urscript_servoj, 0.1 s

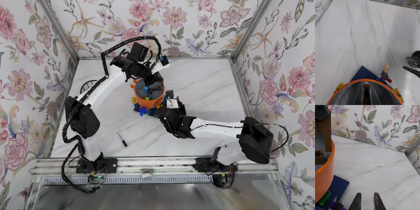R joints 62 80 43 -2 66 18, 285 -97 189, 95 -16 -26, -7 -95 31, 17. L joints -33 106 105 -50 28 33, 363 -20 255, 22 -69 -69, -96 -27 -3, 7. Camera -159 4 903, 50 -1 -87, -1 -100 0
servoj([1.0745, 1.4018, 0.7511, -0.0275, 1.1602, 0.3114]) # right
rq_move(209) # right
servoj([-0.5732, 1.8573, 1.8300, -0.8689, 0.4861, 0.5709]) # left
rq_move(236) # left

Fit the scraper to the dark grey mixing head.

rq_move(206) # right
servoj([-0.5755, 1.8778, 1.7790, -0.8306, 0.4783, 0.5620]) # left
rq_move(255) # left
